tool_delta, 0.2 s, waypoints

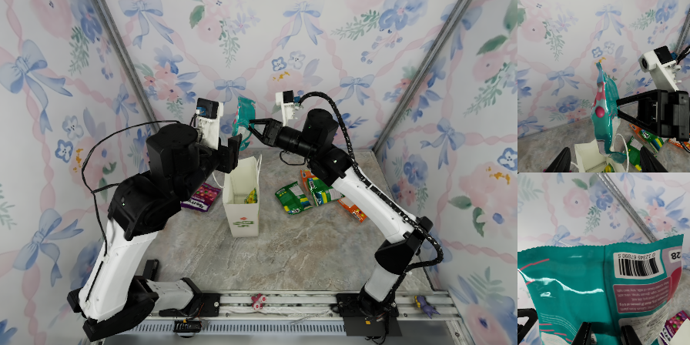R -19 389 477, -90 -7 42, 26 68 68, 24. L -72 349 389, 34 19 92, 94 0 -35, 62. Camera 887, 1 78 62, 100 -1 0

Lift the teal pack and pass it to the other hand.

R500500500499500500498 L497502539499489500499
